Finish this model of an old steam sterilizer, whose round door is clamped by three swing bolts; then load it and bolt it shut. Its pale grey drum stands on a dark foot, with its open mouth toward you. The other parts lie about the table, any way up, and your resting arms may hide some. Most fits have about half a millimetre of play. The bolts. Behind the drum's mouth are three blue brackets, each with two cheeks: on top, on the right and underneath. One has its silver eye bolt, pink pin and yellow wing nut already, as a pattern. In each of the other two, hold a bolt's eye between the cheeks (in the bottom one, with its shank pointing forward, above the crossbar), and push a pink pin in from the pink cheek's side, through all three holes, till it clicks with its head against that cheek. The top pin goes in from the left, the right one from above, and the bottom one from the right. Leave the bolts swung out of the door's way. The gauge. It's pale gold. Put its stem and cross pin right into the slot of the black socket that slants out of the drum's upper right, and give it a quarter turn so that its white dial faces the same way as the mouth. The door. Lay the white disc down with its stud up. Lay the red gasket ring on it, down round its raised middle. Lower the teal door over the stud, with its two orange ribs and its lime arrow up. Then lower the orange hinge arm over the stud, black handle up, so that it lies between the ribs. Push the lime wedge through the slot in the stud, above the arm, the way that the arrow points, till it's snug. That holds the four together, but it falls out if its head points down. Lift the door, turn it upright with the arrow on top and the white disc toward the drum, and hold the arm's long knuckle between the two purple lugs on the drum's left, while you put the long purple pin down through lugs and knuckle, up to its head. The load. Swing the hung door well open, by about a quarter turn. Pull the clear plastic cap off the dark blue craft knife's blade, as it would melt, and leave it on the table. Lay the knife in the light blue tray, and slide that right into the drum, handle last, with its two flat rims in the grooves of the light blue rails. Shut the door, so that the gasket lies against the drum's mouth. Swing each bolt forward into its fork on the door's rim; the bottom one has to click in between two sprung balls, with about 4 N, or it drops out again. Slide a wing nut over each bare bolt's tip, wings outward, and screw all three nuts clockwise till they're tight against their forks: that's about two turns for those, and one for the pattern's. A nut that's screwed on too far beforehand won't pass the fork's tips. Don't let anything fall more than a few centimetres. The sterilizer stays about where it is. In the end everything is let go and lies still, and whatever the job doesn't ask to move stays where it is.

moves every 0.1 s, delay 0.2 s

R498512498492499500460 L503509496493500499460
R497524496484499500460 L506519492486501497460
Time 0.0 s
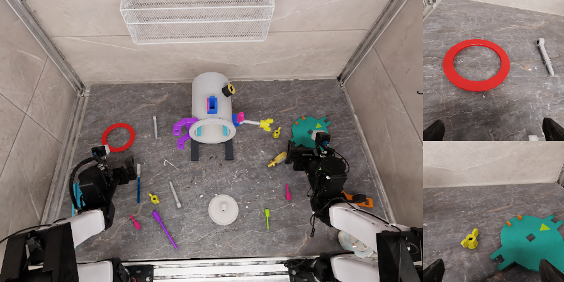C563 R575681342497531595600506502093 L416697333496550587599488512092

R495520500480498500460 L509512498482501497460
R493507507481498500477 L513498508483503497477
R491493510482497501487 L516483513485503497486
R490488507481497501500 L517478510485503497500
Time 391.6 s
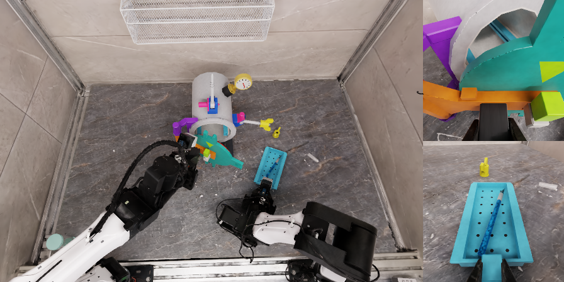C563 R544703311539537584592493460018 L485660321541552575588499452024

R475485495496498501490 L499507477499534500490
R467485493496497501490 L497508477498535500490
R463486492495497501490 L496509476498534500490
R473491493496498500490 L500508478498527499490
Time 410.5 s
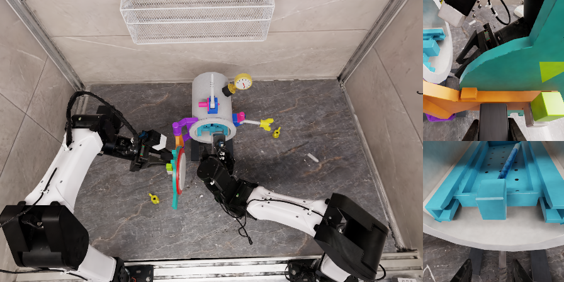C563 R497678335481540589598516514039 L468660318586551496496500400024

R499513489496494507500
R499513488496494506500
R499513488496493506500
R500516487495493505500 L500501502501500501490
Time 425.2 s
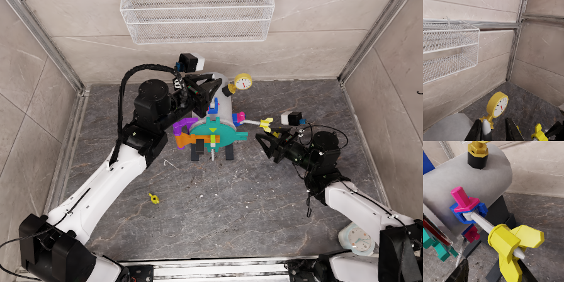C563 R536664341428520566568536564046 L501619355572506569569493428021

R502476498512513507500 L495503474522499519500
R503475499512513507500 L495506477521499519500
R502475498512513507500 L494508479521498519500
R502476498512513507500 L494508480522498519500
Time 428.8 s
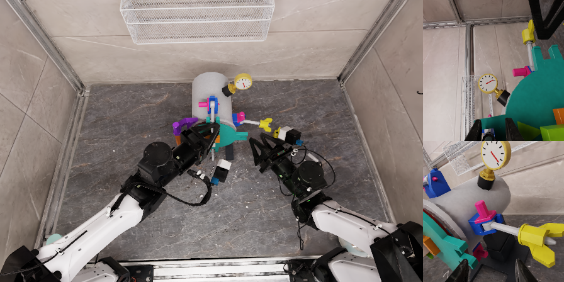C563 R531660336444501583578535552046 L501638331572506570492600501021

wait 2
R501501498500499499494 L500502499
R502501497501499497494 L500502498
R505501493502499496500 L499502499
R507500490503500494500 L497500500
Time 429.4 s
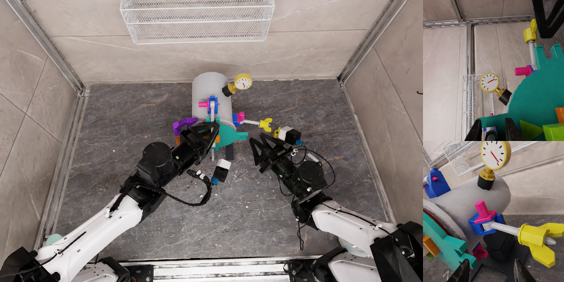C563 R531660336444501583578535553042 L501637331571505570492600500021

R509501488504499493500 L495498501
R509501487504499492500 L492498503
R509503486505498491500 L492498504
R509504485505498490500 L492500506
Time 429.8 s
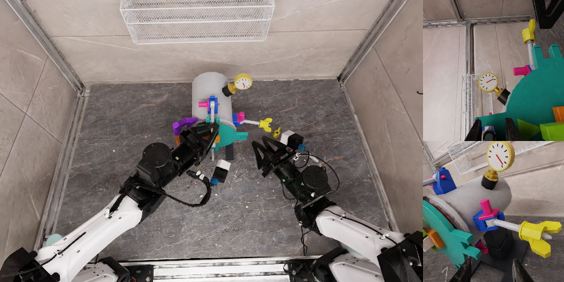C563 R533659332443500582579530554040 L501638331571505570492600500021

R510503483508498488500 L496501505
R511501482511498486500 L498501504
R511500486514498483500 L500501504
R509500491515498480500 L500501505
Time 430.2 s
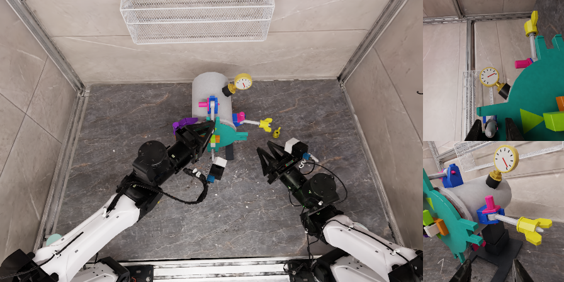C563 R536659327442499582580519557040 L498637332570505571493600501021

R506499498517498478500 L500501506
R504499502518498477500 L500501507
R503499504518498477500 L501501508
R503500506519499477500 L501501509
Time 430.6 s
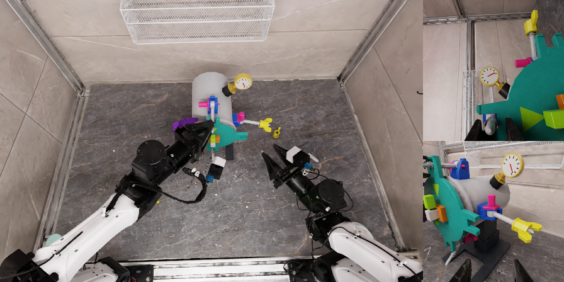C563 R539658325441497581581496559040 L498637333571505571493600501021

R503498506519499477500 L502501508
R504496506520499477500 L502499508
R504494506521499478500 L502499508
R504493507522498478500 L502499508
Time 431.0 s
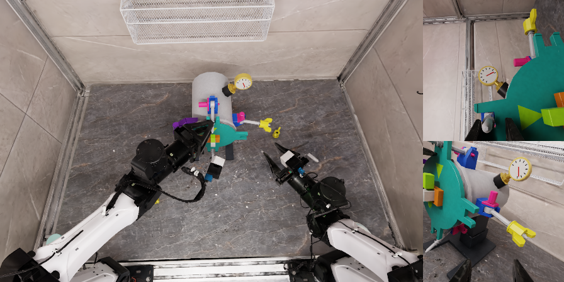C563 R541660326440498580577470557040 L497638333571505570493600500021

R504493507521498478500 L502499508
R504492507522498478500 L502499508
R503490507523499478500 L501499506
R503490507523499478500 L500498504
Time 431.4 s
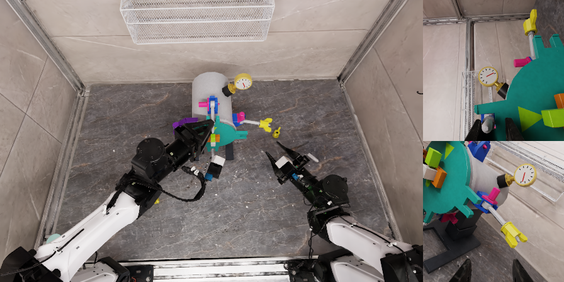C563 R543661328439497579567445550040 L498638334572505570493600500021

R504489508523499478500 L498497503
R505489508523499478500 L498498503
R505490508523499478500 L498498503
R505492507522499479500 L498498503
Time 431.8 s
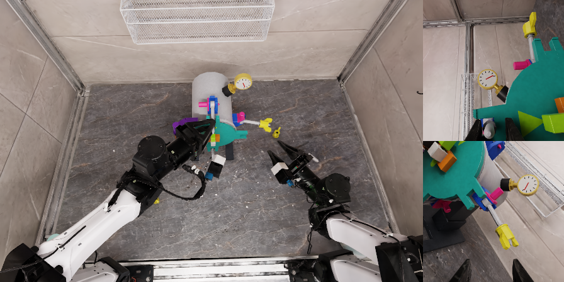C563 R544661329437495578553424538040 L499638334573506568492600500020

R505493507522500479500 L498498503
R505493507522500478500 L498498503
R506493507523500478500 L498498503
R507494507523500478500 L498498503
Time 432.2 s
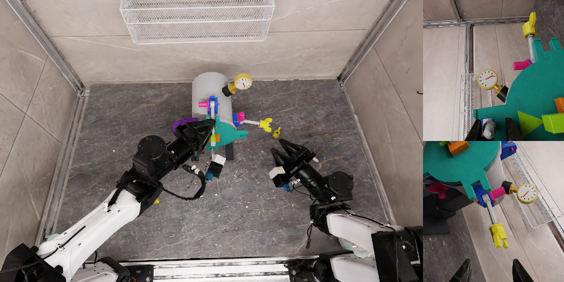C563 R546661330436493576536409522040 L499638334573506568492600500020

R508496508521501479500 L498498503
R508497508520501479500 L498498503
R507497511518502481500 L498498503
R506499514515503483500 L498498503
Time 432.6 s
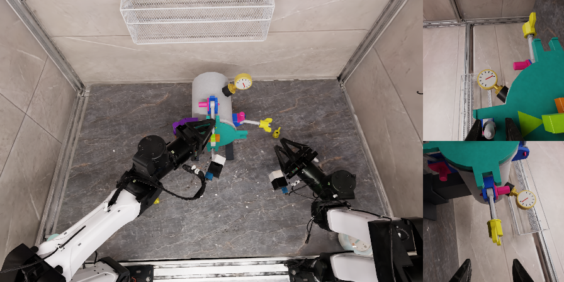C563 R548661332435492575517401504040 L499638334573506568492600499020

R500498517511502488500 L498498503
R496497518508501492500 L498498503
R495496517506501495500 L498498503
R494496515504501498500 L498498503
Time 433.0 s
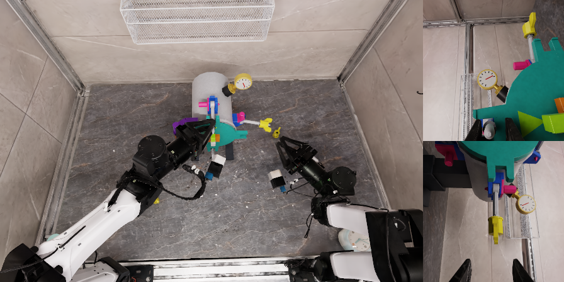C563 R549662335434492575502400491040 L499638334573506568492600499020

R494496513 L498498503
R495496513 L498498503
R496496513502501500500 L498498503
R498497512 L498498503
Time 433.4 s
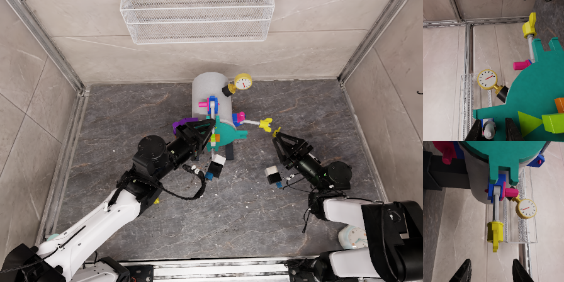C563 R546661337433491574499401487040 L499638334573506568492600499020

R498497512 L498498503
R496497511 L498498503
R497498510 L498498503
R500501509 L498498503
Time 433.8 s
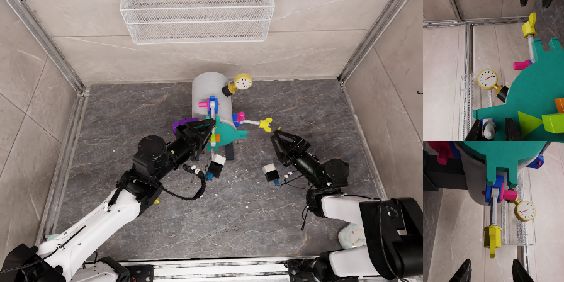C563 R545660339433490573499401486040 L499638334573506568492600499020

R502502508 L498498503
R502503508 L498498503
R502502508 L498498503
R502502508 L498498503
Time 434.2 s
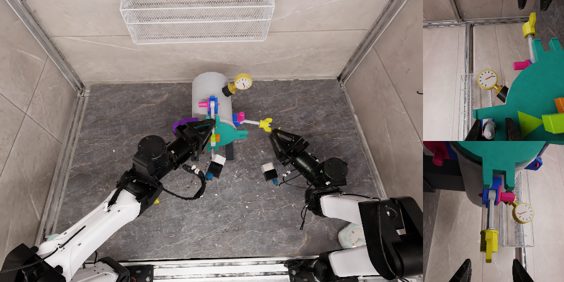C563 R544659339433489573499401485040 L499638334573506568492600499020

R502502506 L498498503
R501502504 L498498503
R501502502 L498498503
L498498503
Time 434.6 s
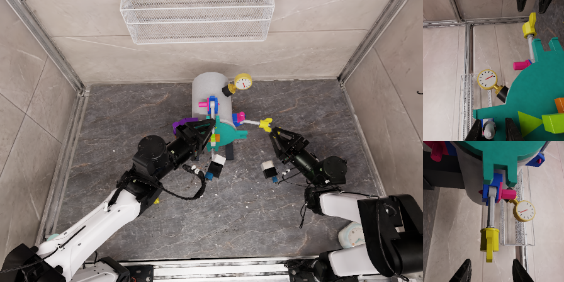C563 R544659341434489574499401485040 L499638334573506568492600499020

L498498503
L498498503
L498498503
R499501502 L498498503
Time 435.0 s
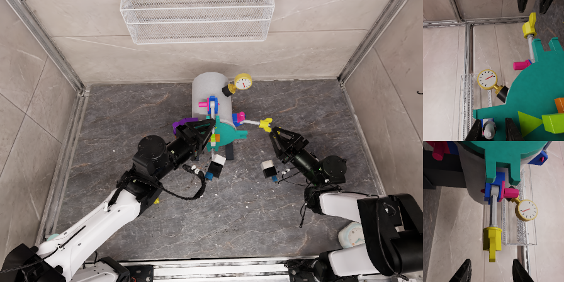C563 R544660341434490574499401486040 L499638334573506568492600499020

R498501505498501500500 L498498503
R494500509 L498498503
R491499511499500500500 L498498503
R492499509 L498498503
R494502508 L498498503
